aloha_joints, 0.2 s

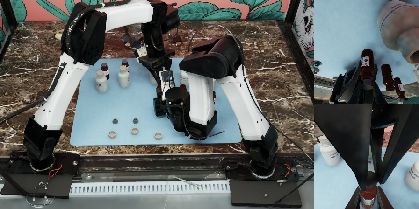R joints 59 123 24 85 39 8, 282 -21 39, 92 34 -19, 35 -94 1, 25. L joints -40 131 117 -79 18 -81, 289 -20 82, -26 -19 -95, 65 -76 -2, 17. Camera -576 -33 862, 69 2 -72, 3 -100 0
[-0.702, 2.288, 2.038, -1.380, 0.317, -1.422, 0.19, 1.034, 2.142, 0.423, 1.479, 0.674, 0.135, 0.27]

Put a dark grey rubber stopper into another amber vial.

[-0.704, 2.300, 2.124, -1.455, 0.314, -1.424, 0.00, 1.034, 2.142, 0.423, 1.479, 0.674, 0.135, 0.00]
